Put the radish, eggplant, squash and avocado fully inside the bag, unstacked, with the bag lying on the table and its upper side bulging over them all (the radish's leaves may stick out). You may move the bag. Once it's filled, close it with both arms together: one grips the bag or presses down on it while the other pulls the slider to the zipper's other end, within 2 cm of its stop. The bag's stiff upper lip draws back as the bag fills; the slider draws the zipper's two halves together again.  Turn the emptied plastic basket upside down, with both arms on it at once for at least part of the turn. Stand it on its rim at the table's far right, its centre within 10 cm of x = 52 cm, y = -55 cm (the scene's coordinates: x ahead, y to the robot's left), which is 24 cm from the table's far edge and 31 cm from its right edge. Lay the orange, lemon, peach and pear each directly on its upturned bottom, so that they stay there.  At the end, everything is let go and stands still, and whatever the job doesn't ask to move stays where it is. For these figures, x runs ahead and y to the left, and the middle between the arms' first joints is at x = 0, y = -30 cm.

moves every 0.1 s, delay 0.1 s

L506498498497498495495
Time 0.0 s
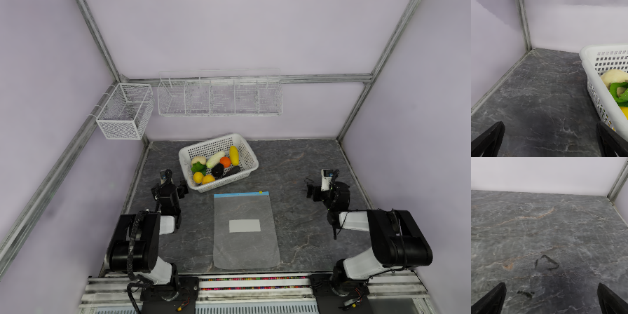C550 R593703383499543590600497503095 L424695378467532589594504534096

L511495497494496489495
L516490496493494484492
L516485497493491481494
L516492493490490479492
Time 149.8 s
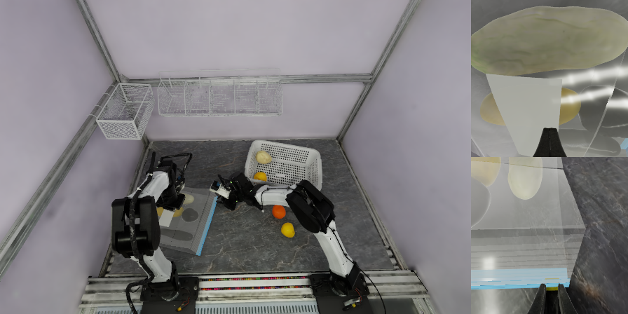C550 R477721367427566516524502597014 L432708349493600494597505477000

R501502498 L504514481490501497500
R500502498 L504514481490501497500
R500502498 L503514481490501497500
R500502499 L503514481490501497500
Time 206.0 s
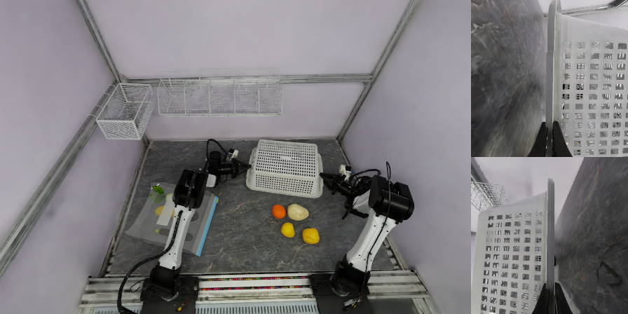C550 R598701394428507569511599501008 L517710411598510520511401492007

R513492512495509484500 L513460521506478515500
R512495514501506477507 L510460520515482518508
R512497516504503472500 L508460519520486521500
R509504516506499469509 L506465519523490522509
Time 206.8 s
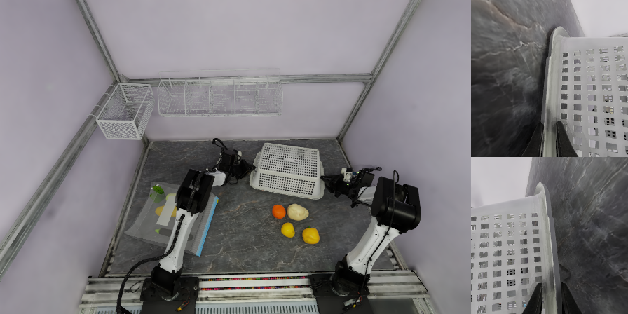C550 R603711395445544571538589474018 L523718415578544543551414496017

R501500514508491481494 L498484511511501514488
R500499514508492484500 L499486509508501511500
R500499515508492487500 L501486509507502509500
R500498516508492488500 L500489509506501509500
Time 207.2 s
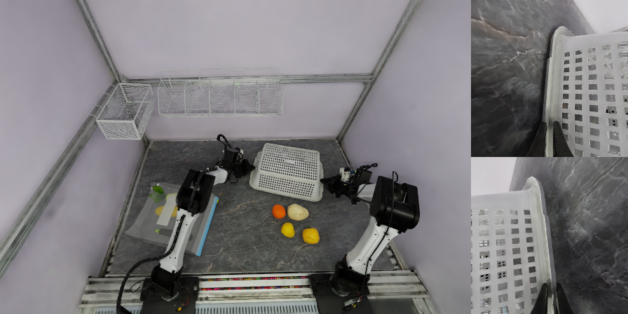C550 R604716394449554567552581473010 L522719416573552544562422489008

R500498517508492489500 L500492508505501508500
R500499517508492489500 L500495508504501508500
R500500517508492490500 L500498507504501508500
R500498517509492491500 L500499506503501507500
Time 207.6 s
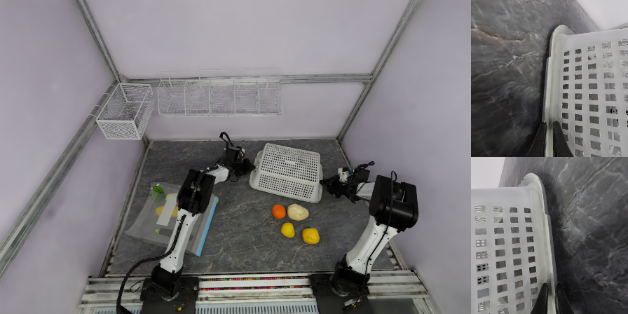C550 R604719394452560564558576472010 L523719417571556543567427485008

R500494518509492493500 L499499504502500506500
R500493517509493494500 L499499504501499504500
R500493517509494495500 L499499503501499504500
R500493516510494495500 L499499503501499503500
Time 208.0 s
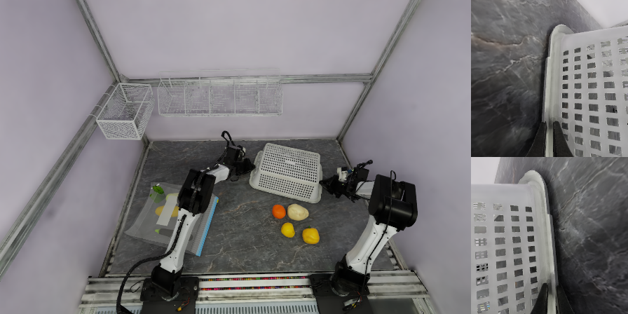C550 R604719394452561563561575473010 L523719418570557543568429483008

R500493517510495495500 L499499503501499503500
R499493515509495496500 L499499503
R499494511507496497500 L499499503
R498494507505497499500 L499499502
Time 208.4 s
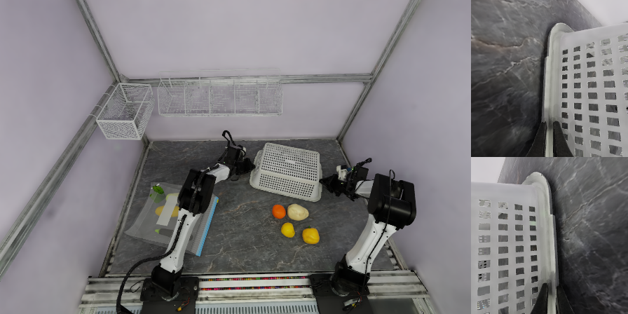C550 R604719397452560564564574479010 L523719418568558544570431483008

R498494504504498500500
R498495503
R498495502
R497496501
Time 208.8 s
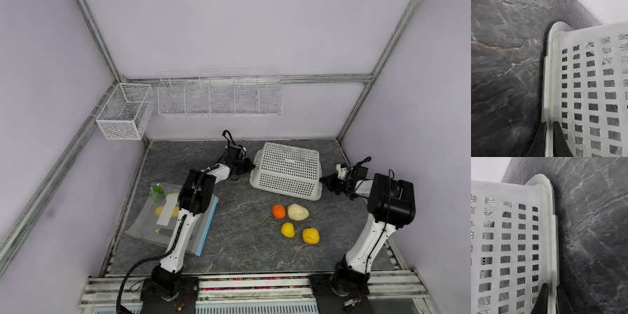C550 R604719398453559565566573481010 L523719418568559544570431483008

R497497500
R498497500
R498497500
R498498500
R498498499
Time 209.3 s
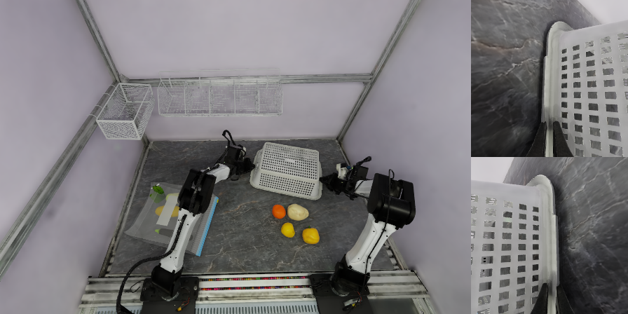C550 R604718399452559566566573482010 L523719418568559544570431483008

R498499499
R498499499
R498499499
R498500499
R499500499
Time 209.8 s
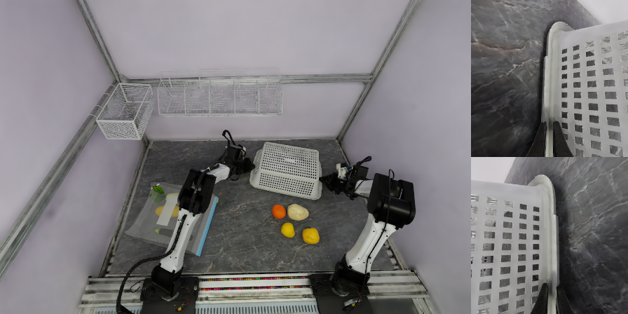C550 R604718399452558566565574483010 L522719419568559544571431483008

hold
R503501498497499497507 L497500500499502505509
R506502497494498493507 L493502501498503510509
R510503496493498491506 L489503501498503512507
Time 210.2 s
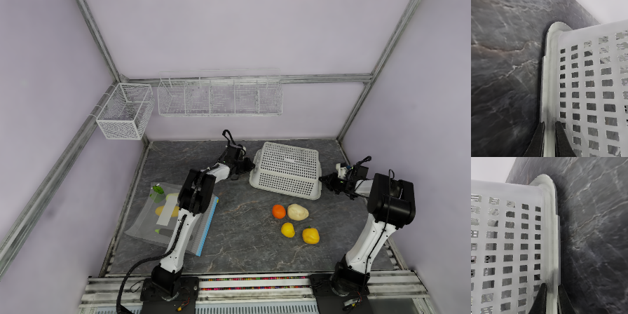C550 R603717399450558564565574483016 L522719419567560543572433482016

R513506495494499490500 L485505500498503510500
R516509492494500490500 L482500499498501508500
R520510491494501490500 L480496498498500507500
R522502489495502490500 L480483492497500505500
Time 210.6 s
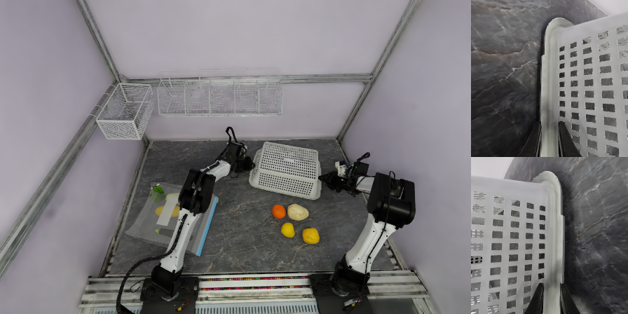C550 R603716398449561561568572485018 L522719419565564541575437479018

R523497488495504491500 L478473488497499505500
R522495486496504491500 L477465486497498504500
R524491489497505491500 L481461490
R524487488498505491500 L487461498503498500500
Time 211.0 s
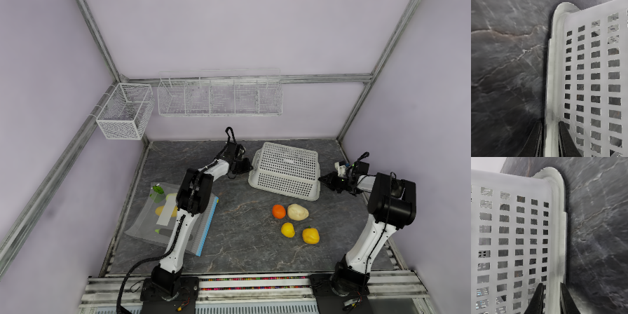C550 R603715396448563558569571485018 L518719413561571535579441483018

R523488487498505492500 L491460505506498498500
R522488486497505492500 L493460508508498497500
R521490486497505492500 L494460510508498497500
R520493486497505493500 L494460510508499497500
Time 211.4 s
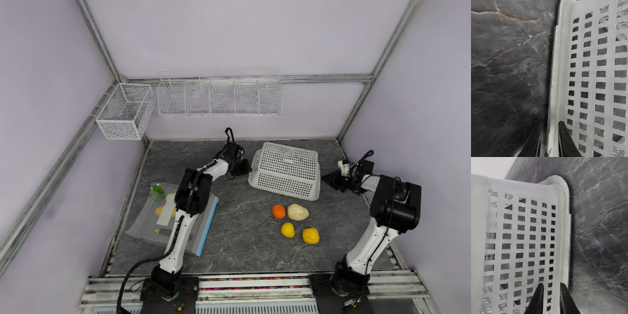C550 R605710394449563559570570486018 L517719411560573533579441485018

R520495486496505493500 L494460511508499497500
R520497486496505493500 L496460512508499497500
R519497486496505493500 L499463511509499497500
R519497487497505493500 L502471508507500497500
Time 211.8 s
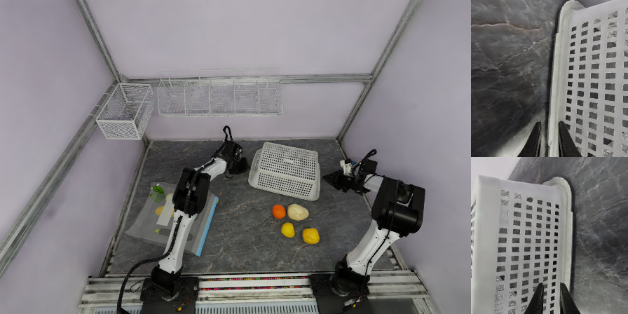C550 R605708393449563559570570486018 L515715413560572535579441485018

R518499489497505493500 L504483505505500498500
R518502490496505493500 L503495503503500499500
R517504490496505493500 L503502502
R517505491496505493500 L502503501
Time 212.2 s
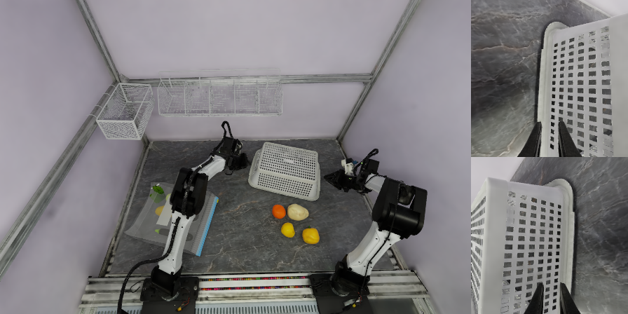C550 R606706392449563559570570486018 L515708414561569539578441482018

R518504491497505493500 L502504501
R516504492497505493500 L501504500
R513506494496504494500 L500505499
R507509495496503495500 L500505499
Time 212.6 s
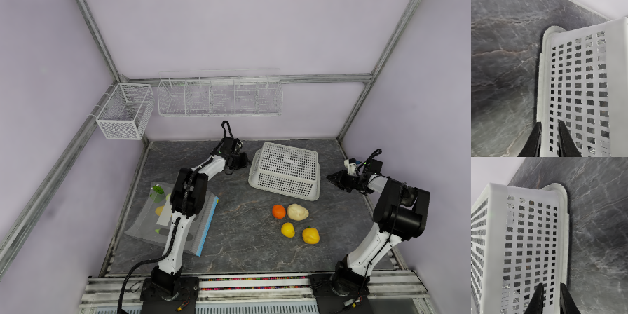C550 R608705391452564560571569485018 L515708415561568540578441481018

R504509496496502497500 L499505499
R503507497498502498500 L500504499
R501504499 L500504499
L500504499
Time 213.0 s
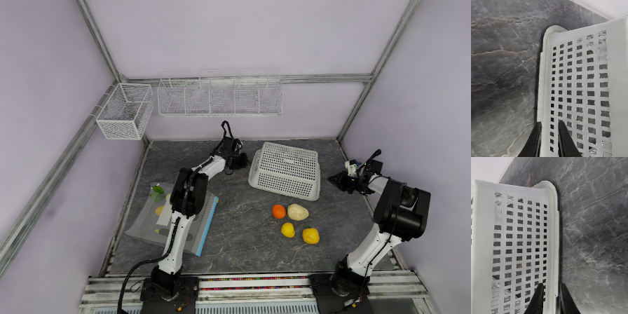C550 R610707390455567559573565481018 L515708415561568540578441481018

R500498503 L500504500
R500497503 L500503500
R500497503 L500503500
R500497503 L500503500
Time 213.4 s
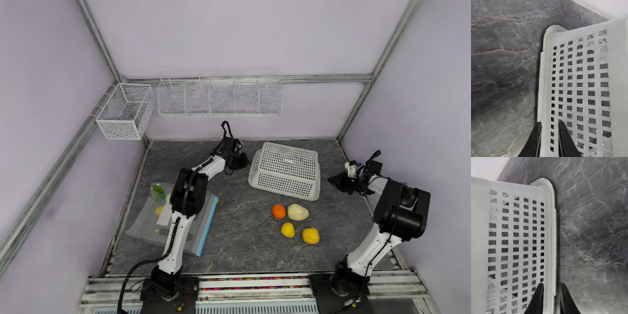C550 R610708390456568558573565480018 L515708415561568540578441481018

R500498502 L500503500
R499498501 L500503500
L500503500
L500503500
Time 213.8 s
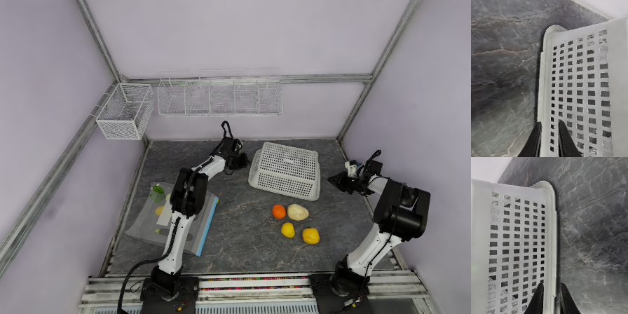C550 R610708390456568559573565481018 L515708415561568540578441481018

L500503500
L500502500
hold
hold
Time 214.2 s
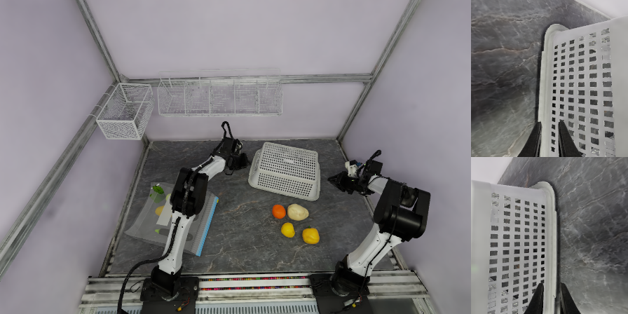C550 R610708390456567559573565480018 L515709415561568540579441482018

hold
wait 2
R496495496500495497508 L490490494
R492489491501491493508 L480480489
R489485488502487491505 L474472482
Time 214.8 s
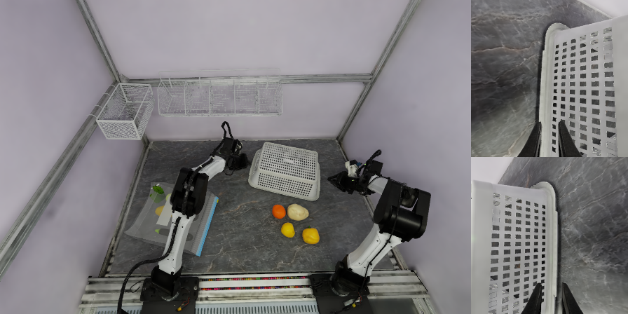C550 R610707390456568559574565481024 L514710414561569539579441483018

R487483486503485489507 L468455482502501499512
R485486485502484487507 L468443482505502497512
R484488485502483487500 L470443479506503497506
R485492484501483487506 L470454473504504498521
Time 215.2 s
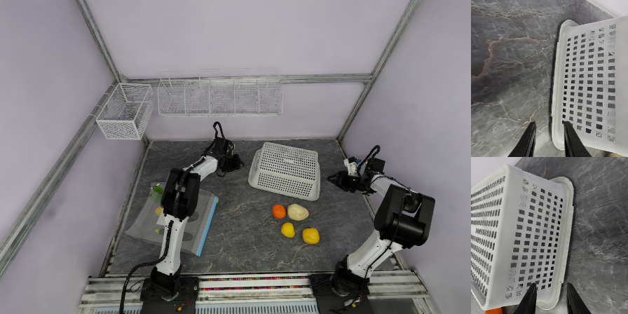C550 R607701386455569557581558494032 L504704409559570540580441486030

R486495483501483487506 L470463470502504499521
R487497482501483487500 L470469469501504499511
R486498482501483488507 L469470468501504499523
R485500481501482488507 L469468468502505499523
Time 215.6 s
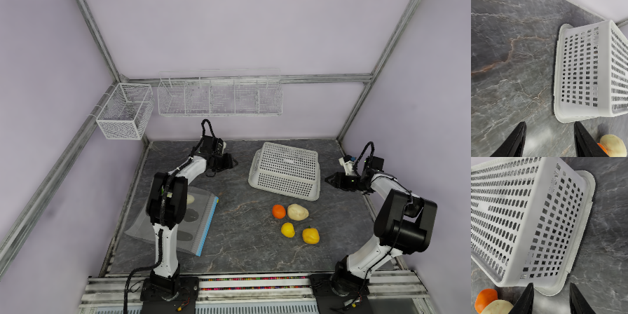C550 R603697382453571553586549510039 L494696402559570541580441486056

R485503480500483489500 L470468468502505499512
R484506478500482489506 L470468467502505498523
R484507477500482489506 L470470465501505498522
R484508477499482489500 L471473465501505499511
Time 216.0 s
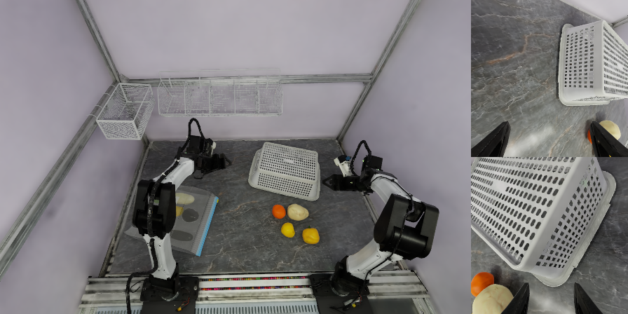C550 R599695378452573549588540526048 L483689396559569541580441485089

R482508475500480488506 L482479472501505499500
R480509472500477487506 L494486479501505499500
R478510469500475486509 L502492484500505498500
R478510468501474486506 L503494486499504498500
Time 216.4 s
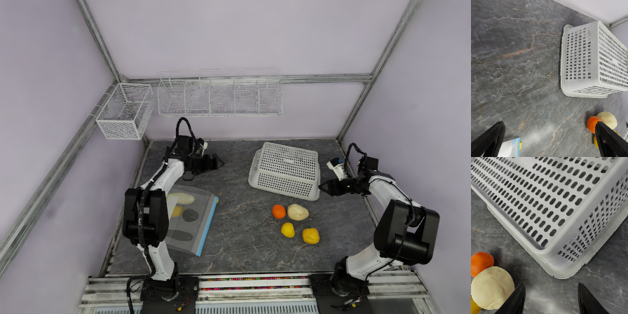C550 R592695371451576542584528547058 L476684391559569542580442484095

R478510468501474486509 L503493488500504498500
R479511467501474486506 L504492489500504498500
R479511468500474486509 L503492491501503498500
R480512468500474486506 L502492494
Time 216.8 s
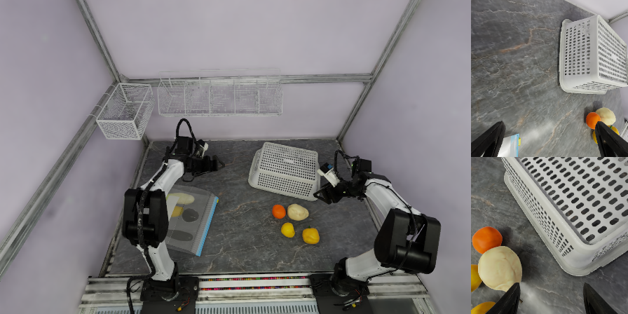C550 R586695364450579536573516566067 L476684389561569540579441483095

R481512468500474486509 L501495496
R482513468500474486506
R489512475498481490500
R491513477498483491505 L500502501
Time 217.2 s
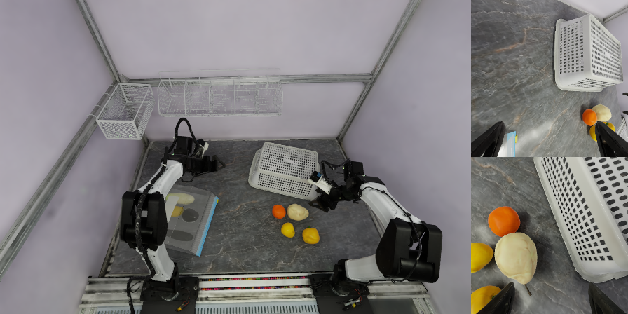C550 R580695357452583529556503583077 L477682388562568540578440481095

R493514478497484491505 L500502501
R491514477497484492500
R494511481496487493500 L499502501
R496511483496489494506
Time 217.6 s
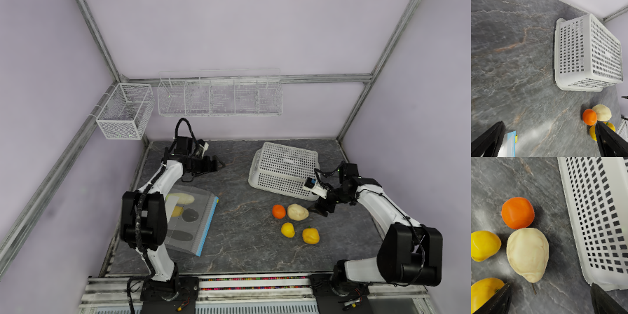C550 R577697354453585524542498590082 L477682387562568540578440481095

R496511483496490494506
R495511483496490494500
R495511482496490494500
R496511482496490495500
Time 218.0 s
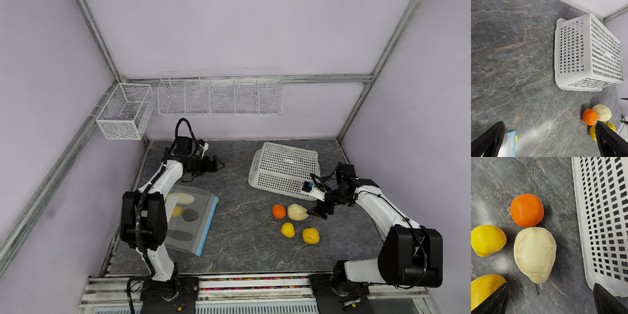C550 R575697352453586522534494594087 L477682387562568540578440481095

R496511483495490495500
R498510485495493496500
R500509487494495496500
R502509488494497496500
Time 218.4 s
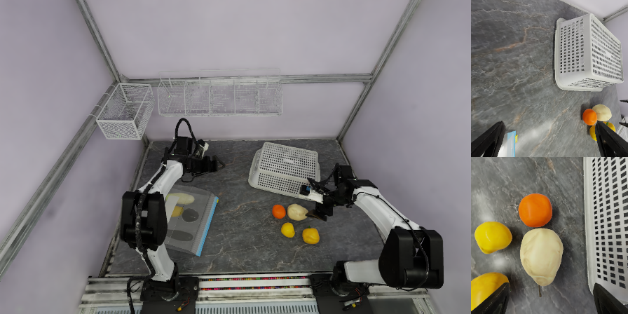C550 R574698350454586520527492596087 L477682387562568540578440481095

R502509489494498497500
R501509489494498497500
R501509489494498497500
R501508490494499498500
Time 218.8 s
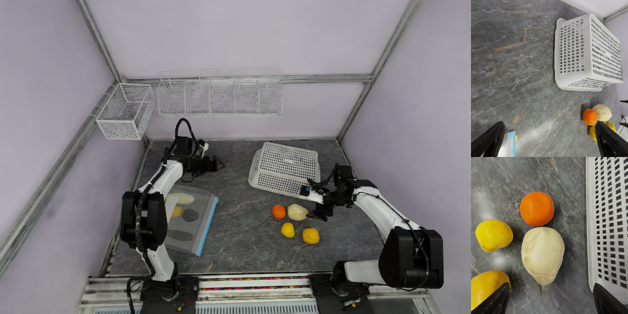C550 R574698349454587519525492596087 L477682387562568540578440481095

R501507493495499498500
R501505496497500499500
R500504498
R500502500
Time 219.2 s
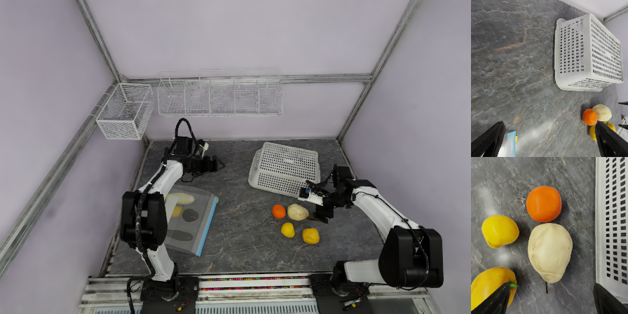C550 R574699347456589515524495597087 L477682387562568540578440481095

hold
hold
hold
hold
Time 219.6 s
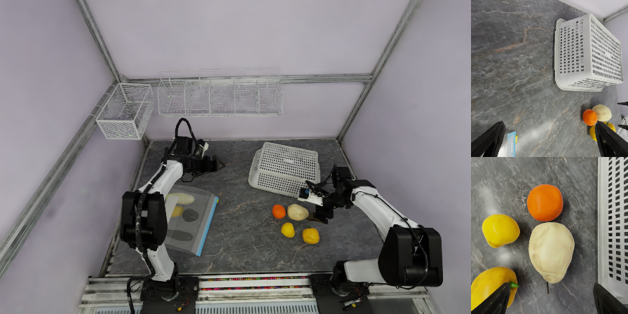C550 R574700347456589515524496597087 L477682388562567540578440481095

hold
R492511504
R483524506501499500500
R481529508
R483528512
R486524517504502500500
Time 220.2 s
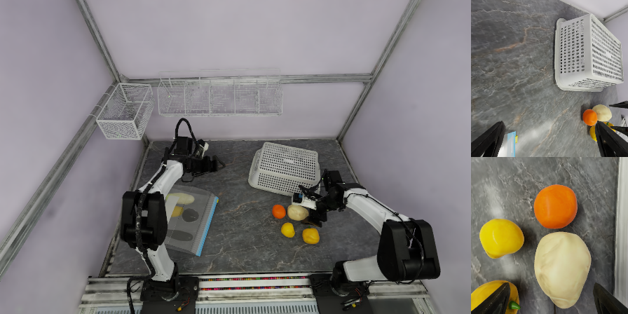C550 R569707345456589510520499598087 L477682388562568540578440481095

R487522517505502501500
R488522516504503501500
R493513513504503501500
R496505512504503501500
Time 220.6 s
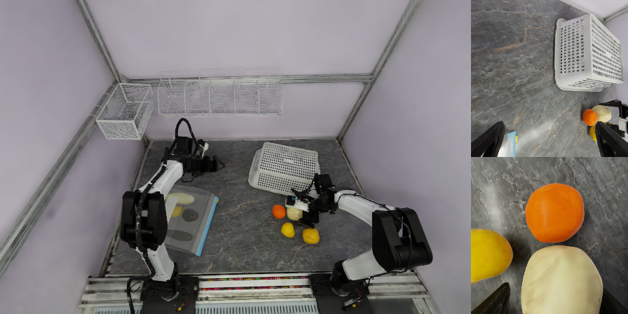C550 R565716347456589510520499598087 L477682388562568540578440481095

R499498510504503500495
R500498507503502500495
R500498505502502500492
R500498505502502500493
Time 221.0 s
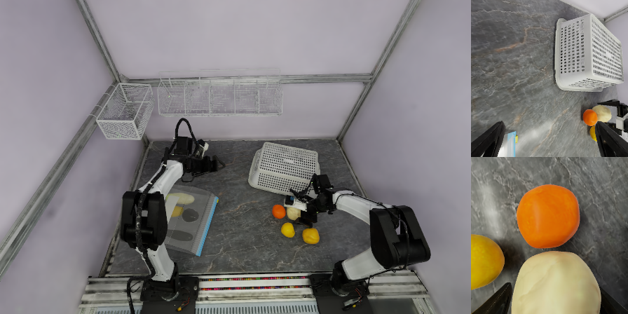C550 R564716349456589513521496598081 L477682388562568540578440481095

R500498504502502500495
R500499503
hold
hold
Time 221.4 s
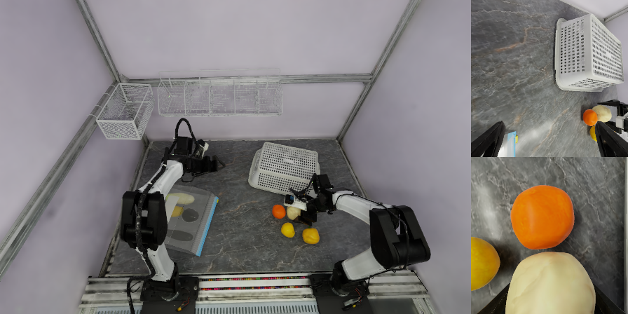C550 R565717350456589514523495597076 L477682388562568540578440481095

hold
R500498500500499500495
R500498500500499500495
R500498499500499500492
